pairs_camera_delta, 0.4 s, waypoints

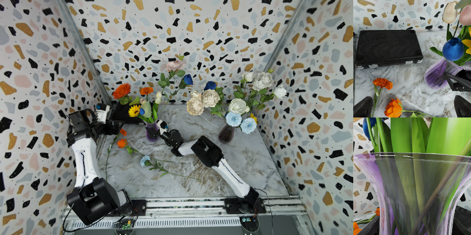R -160 44 918, -78 -62 7, 55 -64 54, 75. L -329 26 765, 29 -27 92, 96 10 -27, 92. Camera 881, 1 -64 -76

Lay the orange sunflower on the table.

R: position x=+0 y=+0 z=+0 grip=-6 | L: position x=+37 y=-65 z=-83 rotation rx=+26.7 ry=+5.7 rz=-21.1 grip=+1
